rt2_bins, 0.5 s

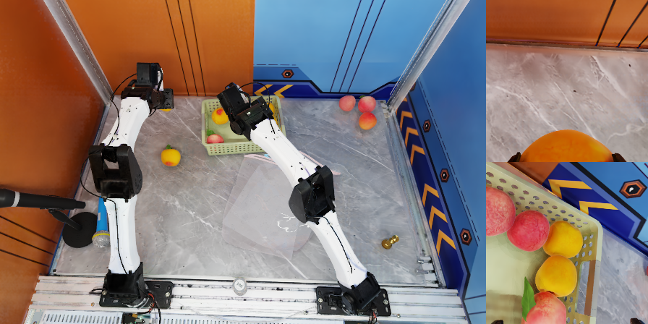R 541 -23 174, 74 -22 -63, 24 -79 57, 77. L 628 307 133, 65 3 -76, 6 -100 1, 54. Camera -99 -11 933, 51 3 -86, 3 -100 -1

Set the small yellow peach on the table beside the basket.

0 128 128 128 128 127 128 42 133 150 93 123 145 129 119
